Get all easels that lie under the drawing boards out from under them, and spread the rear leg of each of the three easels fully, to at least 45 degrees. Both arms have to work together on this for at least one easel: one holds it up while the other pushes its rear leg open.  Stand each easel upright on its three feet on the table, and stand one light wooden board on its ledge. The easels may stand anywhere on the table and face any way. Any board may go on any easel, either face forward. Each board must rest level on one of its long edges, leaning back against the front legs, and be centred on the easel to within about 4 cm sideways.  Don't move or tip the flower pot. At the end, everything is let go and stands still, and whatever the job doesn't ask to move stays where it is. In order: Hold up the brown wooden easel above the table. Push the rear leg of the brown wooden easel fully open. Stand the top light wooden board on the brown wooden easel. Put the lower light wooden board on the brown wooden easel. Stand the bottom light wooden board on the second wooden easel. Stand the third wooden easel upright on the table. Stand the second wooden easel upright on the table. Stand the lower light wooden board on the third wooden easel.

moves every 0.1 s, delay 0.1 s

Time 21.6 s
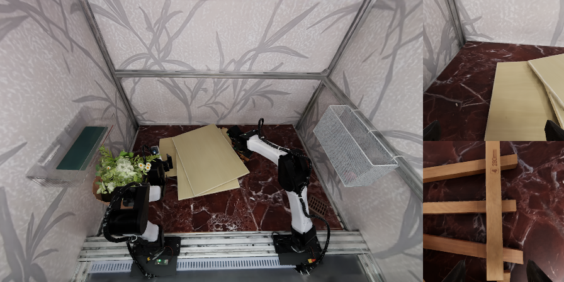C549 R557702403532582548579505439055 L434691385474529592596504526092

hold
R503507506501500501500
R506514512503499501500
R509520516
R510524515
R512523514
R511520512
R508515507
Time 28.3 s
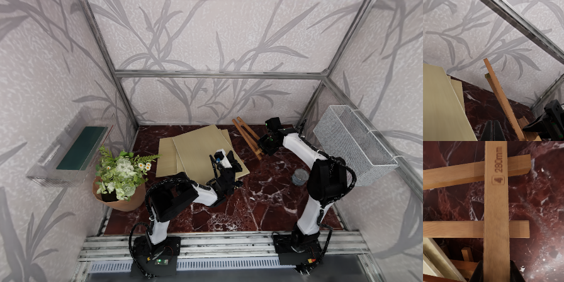C549 R573690398485590541561541432019 L533667376516490598580443481000

R486454503506503516490 L531491507505498492500
R484452501506503518490 L540492510505498491500
R487455504507503514490 L530497506504499495500
R486453502506502515490 L530498508504499496500
R484451502506502516490 L530498513505499496500
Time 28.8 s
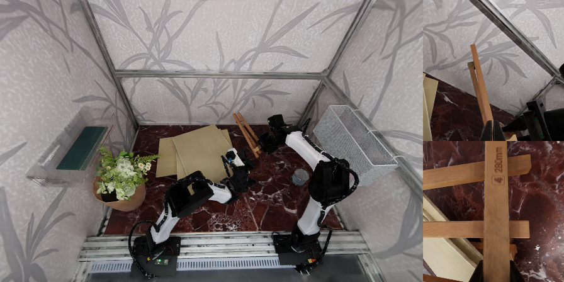C549 R569684396472588539552548429019 L544665379513484598574436479000

R481449500505502518490 L539497519506499495500
R486454501506502515490 L529502514504499499500
R482449498504501518490 L515503507
R477443495503501522490 L505503502
R473437493502500525490 L503501501
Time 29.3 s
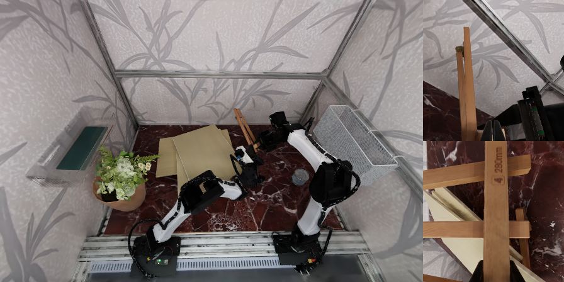C549 R561676394455582535539553425019 L553664384511478597571434477000

R473437492502500524490 L503502501
R475441491502499522490 L503502501
R474442491502498521490 L505508502499500505500
R473444490503496520490 L506511502498501506500
R472444490504494519490 L507514502497501507500
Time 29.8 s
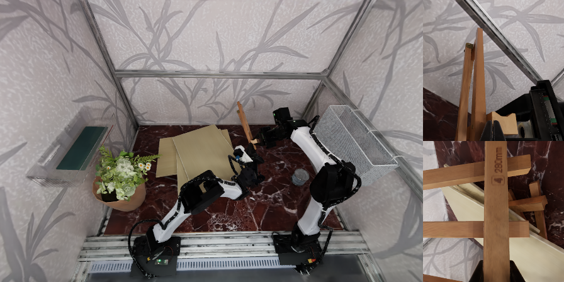C549 R560669393447578534527553420019 L552660384508474596567430475000

R471446490505493519490 L507518502496501509500
R469446490506492519490 L508520503496501510500
R468446489506492520490 L509523503495501511500
R467445489506491520490 L509524503495501512500
R466443489506491520490 L510525503494502512500
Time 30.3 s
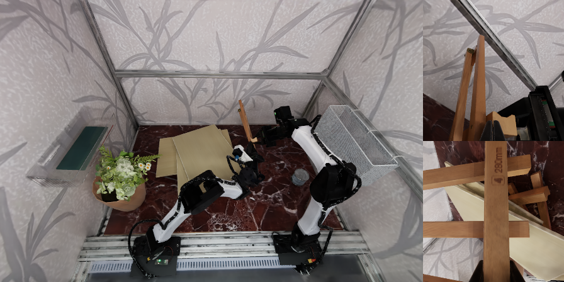C549 R559668393445577533522552417019 L552657383506472596564428474000

R466443489507490520490 L510526504494502513500
R468448488506490518490 L510526504494502513500
R468451487506490518490 L509528505494501513500
R468451487506490518490 L509528505494501513500
R468451487506490518490 L509528504494501513500
R468451487506490518490 L509528504494501513500
R468451487506490518490 L509528505494501513500
R468451487506490518490 L509528505494501513500
R468451487506490518490 L509528505494501513500
R468451487506490518490 L509528505494501513500
R468451487506490518490 L509528504494501513500
R468451487506490518490 L507527494494501513500
R468451487506490518490 L506527483494501513500
R468451487506490518490 L504528476494501513500
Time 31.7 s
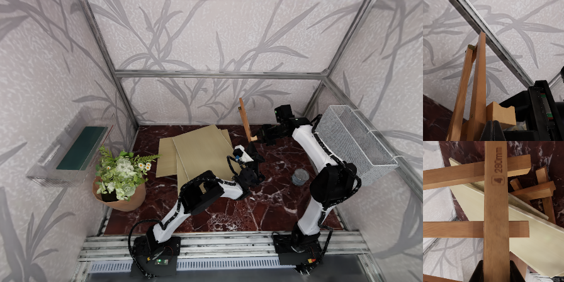C549 R557665393442574533521553418020 L552657381508471595564428473000

R471454487506490516490 L502527475494500512500
R477462488505491513490 L500525480495499511500
R496482495504496505490 L495508488498498504500
R509506504 L492495492
R512521510498504495490 L492491490501498497500
